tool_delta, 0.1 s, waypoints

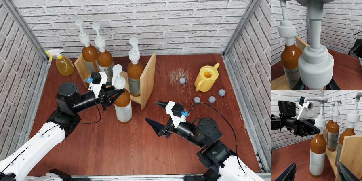R 48 595 269, -85 -2 53, 53 1 85, 70. L -81 580 363, 89 6 44, 45 -7 -89, 29. Camera 892, -3 86 52, 100 3 0

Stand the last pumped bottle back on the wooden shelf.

R500499499500500499501 L563481481518520517471
